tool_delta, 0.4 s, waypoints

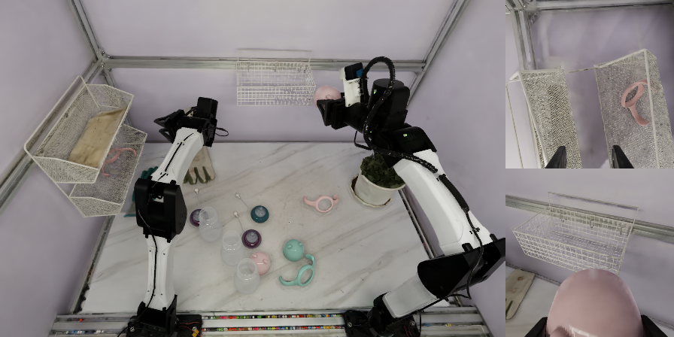R 221 424 604, -38 24 90, 92 -5 40, 65. L -283 575 663, -90 22 38, 18 97 -15, 32. Camera 870, 2 76 65, 100 -2 0

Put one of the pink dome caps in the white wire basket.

R546528493488520508495 L500501500500500501501
